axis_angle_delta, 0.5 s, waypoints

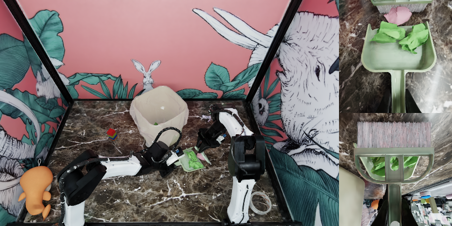R 328 -202 111, -25 49 -84, -91 -41 3, 18. L 283 -82 31, 26 -60 -76, -92 -40 0, 18. Camera -104 -57 912, 63 -1 -78, -1 -100 0

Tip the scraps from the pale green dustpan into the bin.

right position: -0.6 2.6 0.6; rotation: 0.90 -0.20 -0.40 2.8; gripper: 0.4
left position: 0.0 0.0 0.0; rotation: 0.52 0.76 0.40 0.4; gripper: 0.5
